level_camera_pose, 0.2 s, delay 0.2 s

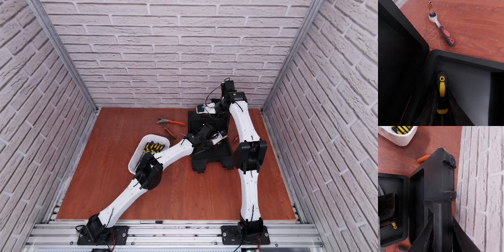R 111 709 648, -50 78 37, -11 -48 87, 24. L 167 876 553, 57 72 40, 43 15 -89, 15. Camera 901, 1 79 62, 100 -2 0
R528677412450578537489452587024 L542719388557572540543515411015

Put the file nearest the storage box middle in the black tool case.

R528677412450578537489452587020 L542720390558570541543516411011
